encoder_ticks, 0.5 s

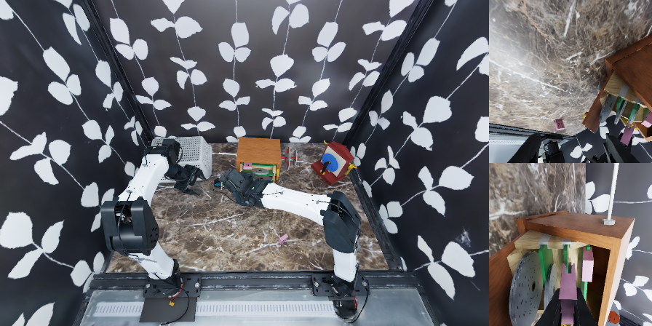R joints 57 112 90 -29 45 -46, 362 44 180, 83 -1 -56, 56 -6 83, 13. L joints 1 95 84 -71 30 -62, 321 224 177, 11 -51 -85, 86 -38 34, 59. Camera -122 56 856, 64 -1 -77, -1 -100 1
2700,3324,3075,1718,2562,1530,13,2056,3129,3009,1242,2389,1340,59

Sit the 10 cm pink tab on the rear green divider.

2691,3332,3063,1730,2572,1524,0,2056,3129,3009,1242,2389,1340,60
